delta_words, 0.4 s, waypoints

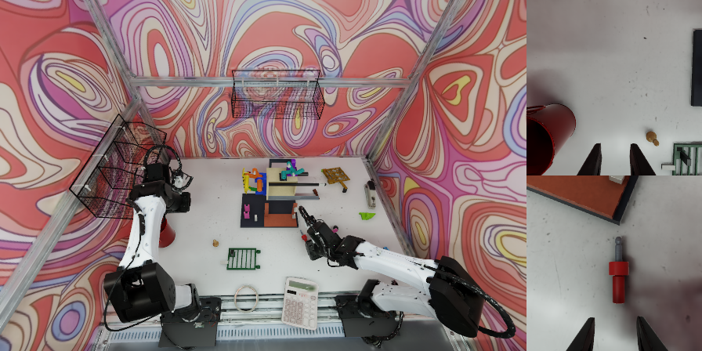R 199 837 338, -20 86 47, 93 1 37, 34. L -292 690 426, 4 91 41, 100 -5 2, 22. Camera 890, 1 77 64, 100 -1 0

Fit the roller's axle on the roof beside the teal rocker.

R left 8 down 38 away 20 tipright 1 open 1 L right 0 open 1
